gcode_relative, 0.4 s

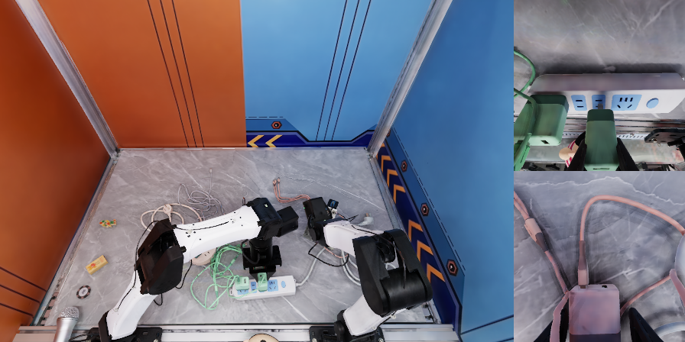R 318 -284 20, 44 -23 -87, -46 -89 0, 57. L 149 -75 88, -33 -2 -94, 9 -100 -1, 25. Camera -124 -61 875, 65 0 -76, 0 -100 0

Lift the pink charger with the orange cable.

T1 G91 G1 X0.0 Y0.4 Z0.0 A0.1 B0.1 C0.2 S57.4
T2 G91 G1 X1.7 Y0.7 Z-0.4 A0.0 B0.0 C0.0 S14.0
